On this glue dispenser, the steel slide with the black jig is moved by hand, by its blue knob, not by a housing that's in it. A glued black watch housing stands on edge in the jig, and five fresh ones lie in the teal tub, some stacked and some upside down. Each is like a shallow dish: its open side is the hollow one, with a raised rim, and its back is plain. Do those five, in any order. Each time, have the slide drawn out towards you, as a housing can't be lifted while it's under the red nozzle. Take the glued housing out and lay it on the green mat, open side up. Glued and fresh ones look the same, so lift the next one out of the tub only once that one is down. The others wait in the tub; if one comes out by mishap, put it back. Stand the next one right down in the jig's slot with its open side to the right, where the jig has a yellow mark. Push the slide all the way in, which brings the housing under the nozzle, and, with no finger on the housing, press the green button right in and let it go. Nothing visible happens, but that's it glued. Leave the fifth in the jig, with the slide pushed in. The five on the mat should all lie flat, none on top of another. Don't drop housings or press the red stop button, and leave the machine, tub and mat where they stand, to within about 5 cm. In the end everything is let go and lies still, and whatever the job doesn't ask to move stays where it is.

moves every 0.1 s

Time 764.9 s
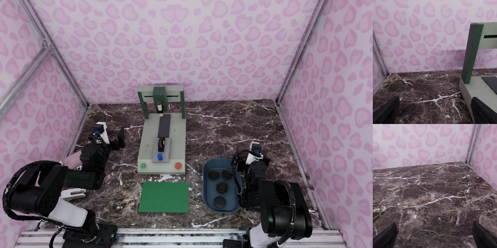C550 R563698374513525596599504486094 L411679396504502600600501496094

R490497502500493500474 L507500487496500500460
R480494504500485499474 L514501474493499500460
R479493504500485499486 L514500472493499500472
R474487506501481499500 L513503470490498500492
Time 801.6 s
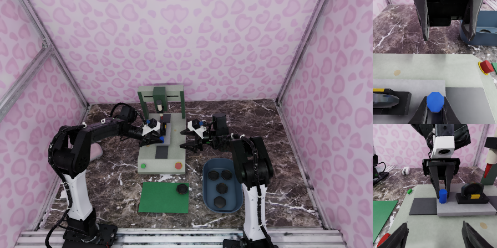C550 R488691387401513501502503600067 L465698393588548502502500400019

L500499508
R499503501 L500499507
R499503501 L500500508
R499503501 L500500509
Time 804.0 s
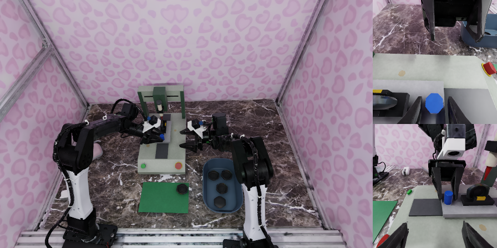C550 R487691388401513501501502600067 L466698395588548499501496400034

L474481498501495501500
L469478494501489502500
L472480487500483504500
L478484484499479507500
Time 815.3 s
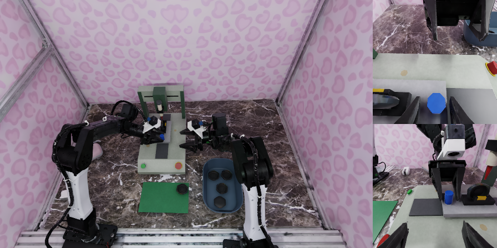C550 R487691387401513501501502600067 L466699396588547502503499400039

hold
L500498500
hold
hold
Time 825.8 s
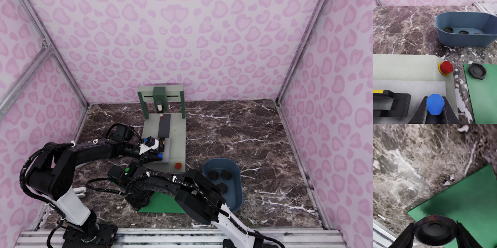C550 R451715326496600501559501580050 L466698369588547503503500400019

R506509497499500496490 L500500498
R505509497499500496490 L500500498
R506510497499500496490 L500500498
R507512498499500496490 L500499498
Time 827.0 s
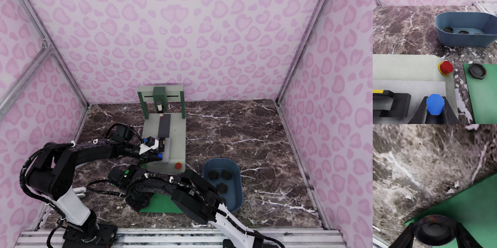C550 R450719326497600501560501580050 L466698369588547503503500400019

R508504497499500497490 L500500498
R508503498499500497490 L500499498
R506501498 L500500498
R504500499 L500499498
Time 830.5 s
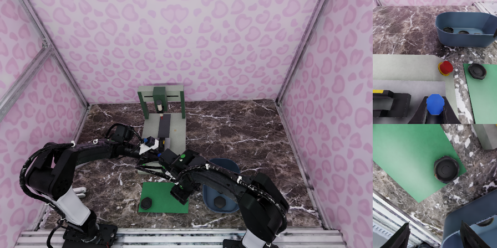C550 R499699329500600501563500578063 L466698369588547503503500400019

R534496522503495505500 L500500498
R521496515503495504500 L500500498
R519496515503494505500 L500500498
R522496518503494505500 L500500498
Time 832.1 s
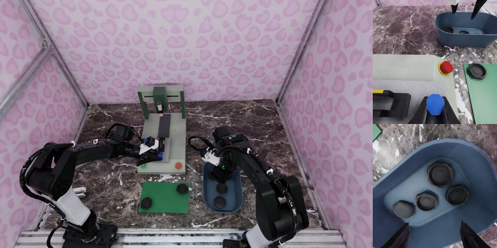C550 R534701347497600502561500579063 L466698369588547503503500400019

R501497509502497504500 L500500498
R501497510502497504500 L500500498
R501498510502498504500 L500500498
R499497510502498504500 L500500498
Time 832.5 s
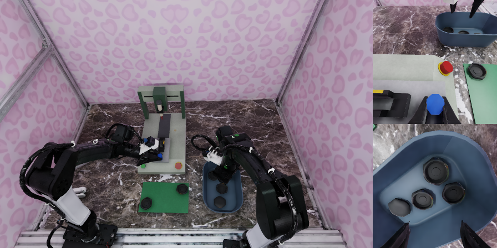C550 R536701348497600502561500579063 L466698369588547503503500400019

R497496509503498504500 L500499498
R495496508503498504500 L500500498
R494496508503498504500 L500500498
R495496508503498504500 L500500498
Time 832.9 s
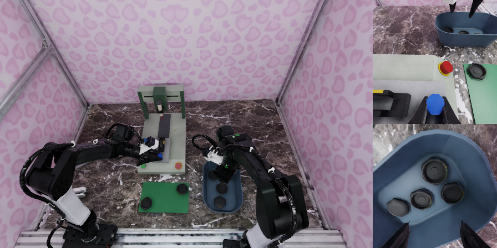C550 R536701348497600502560500580063 L466698369588547503503500400019

R495496507502498504500 L500499498
R495496507502499504500 L500500498
R496496505502499503500 L500499498
R497498503 L500500498
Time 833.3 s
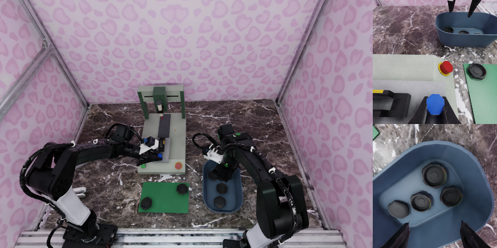C550 R535700349494600504559501580063 L466698369588547503503500400019

L500500498
L500500498
L500500498
L500499498
R491508508500501500491 L500499498
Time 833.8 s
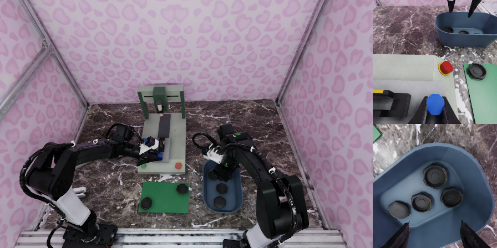C550 R535700350493600504559501581061 L466698369588547503503500400019

R480516515500500500491 L500500498
R480516515500501500495 L500499498
R478519515 L500500498
R480519515 L500500498
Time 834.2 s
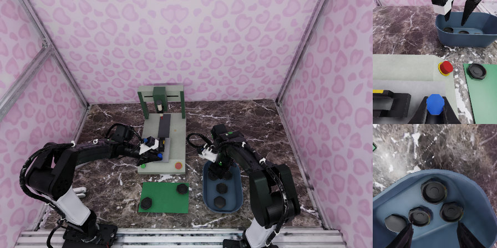C550 R530706354493600502558502581055 L466698369588547503503500400019

R484515513 L500500498
R488518508 L500499498
R493518505 L500500498
R495515502 L500499498
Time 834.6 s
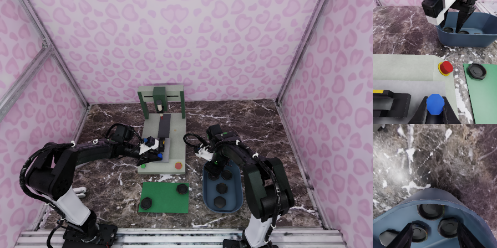C550 R527710358492600505559501581055 L466698369588547503503500400019

R497519497 L500500498
R498521493 L500499498
R499520492 L500500498
R499519492 L500499498
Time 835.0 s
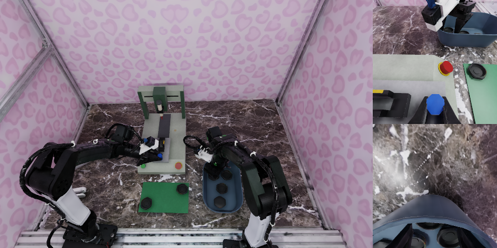C550 R526714358492600505559500580055 L466698369588547503503500400019

R499517493 L500499498
R499515493 L500499498
R499516492 L500500498
R499516493 L500500498
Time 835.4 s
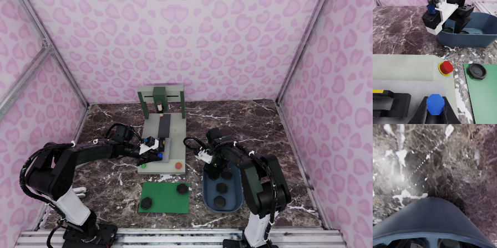C550 R526716358492600505559500580055 L466698369588547503503500400019

R499516493 L500499498
R499513493 L500499498
R499510493 L500500498
R499509493 L500499498
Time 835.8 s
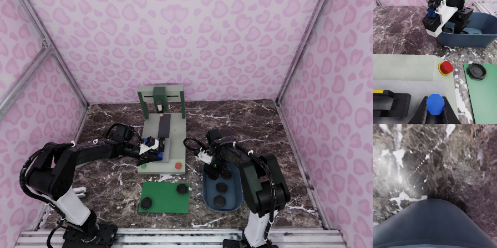C550 R526718358492600505560500580055 L466698369588547503503500400019

R499509492 L500499498
R500508493 L500500498
R501507494 L500500498
R501507494 L500500498
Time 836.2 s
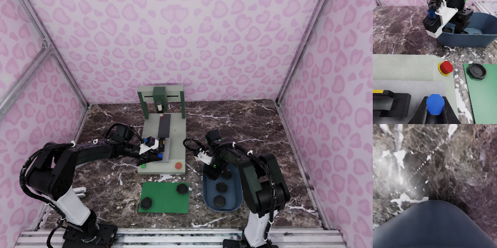C550 R526718358492600505560500580055 L466698369588547503503500400019

R501507494 L500500498
R501504494 L500499498
R500501495 L500499498
R500498496 L500500498
R500495497 L500500498
R500495497 L500499498
R500495498 L500499498
R500495499 L500500498
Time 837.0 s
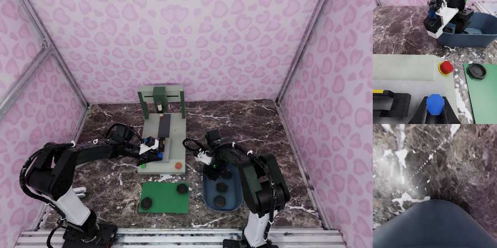C550 R526718357492600505560501580055 L466698369588547503503500400019

R500496500 L500500498
R500495500 L500500498
R500496500 L500500498
R501497500 L500500498
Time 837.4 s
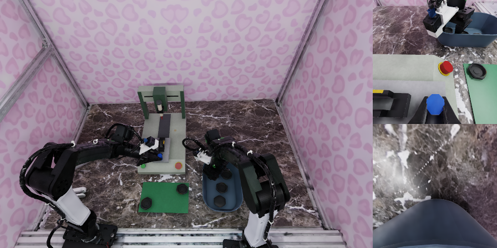C550 R525717357493600504560501580055 L466698369588547503503500400019

L500499498
L500499498
L500500498
L500499498
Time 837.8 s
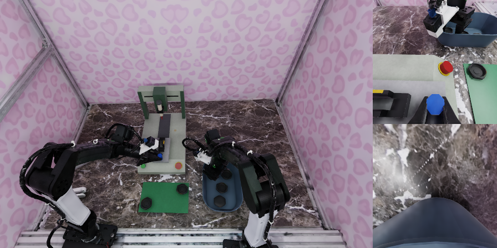C550 R526717357493600504560501580055 L466698369588547503503500400019

L500500498
R500502501 L500500498
R500506501 L500500498
R500505501 L500500498
R500508500 L500500498
R500511499 L500499498
R500511498 L500500498
R501511497 L500499498
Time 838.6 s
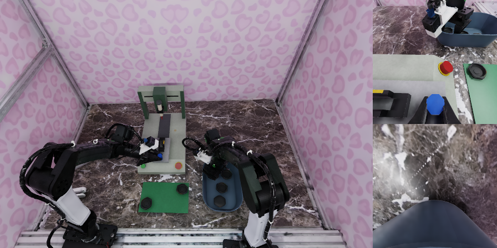C550 R526718358493600505560500580055 L466698369588547503503500400019

R501510495 L500499498
R501510495 L500499498
R501510495 L500500498
R501510495 L500500498
R501509496 L500499498
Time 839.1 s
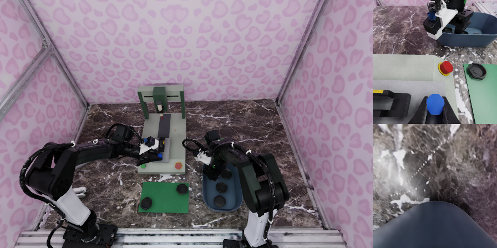C550 R526719357493600504560501580055 L466698369588547503503500400019

R501505498 L500499498
L500500498
L500500498
L500499498
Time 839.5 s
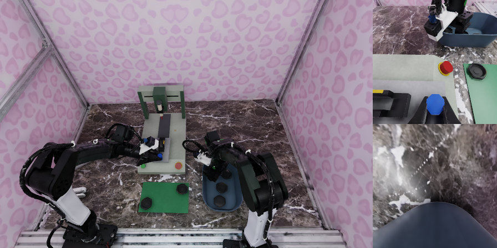C550 R526720357494600504560501580055 L466698369588547503503500400019

R500500500500499500484 L500499498
R500500500500499500484 L500500498
R500500499500500500491 L500500498
R500500499499500500492 L500499498
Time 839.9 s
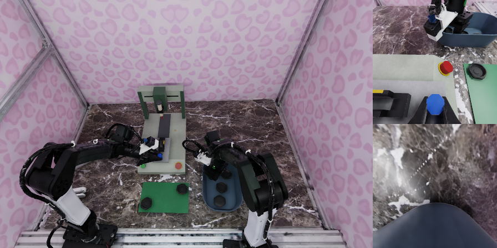C550 R526720357493600504560501580046 L466698369588547503503500400019

R501500499499500500492 L500499498
R500500499499500500493 L500500498
R500490499 L500500498
R500480500 L500500498
R500461500 L500500498
R499444503 L500500498
R495430508505498504490 L500500498
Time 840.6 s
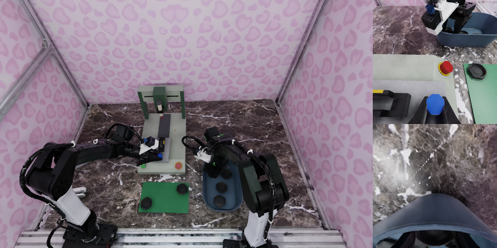C550 R526712358494600502560502580046 L466698369588547503503500400019

R492424509506496508490 L500499498
R486438510507492513490 L500499498
R481454512507489518490 L500499498
R478469513508487520490 L500500498
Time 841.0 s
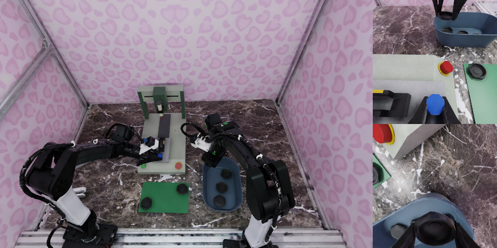C550 R521697363483598508554502584046 L466698369588547503503500400019

R476473518510486522490 L500500498
R473471523512485524490 L500500498
R470469529515485526490 L500500498
R469469530515486528490 L500500498
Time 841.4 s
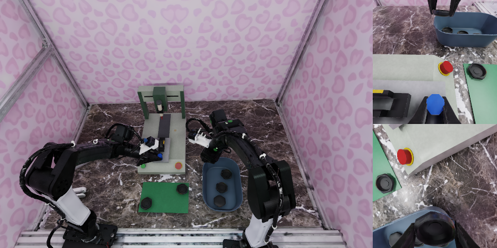C550 R515693367463592512543506590046 L466698369588547503503500400019

R468472529514486528490 L500500498
R467474527513486528490 L500500498
R466474526513486529490 L500499498
R467473525513487530490 L500499498
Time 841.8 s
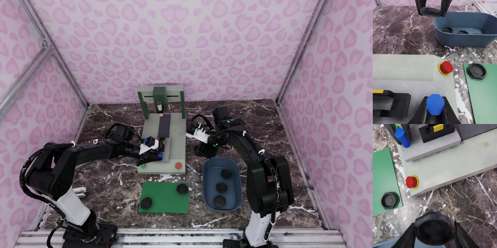C550 R507691373441580513532508594046 L466698369588547503503500400019

R467471524513488531490 L500499498
R468470523512488531490 L500500498
R468470520512489531490 L500499498
R469471518511489532490 L500500498
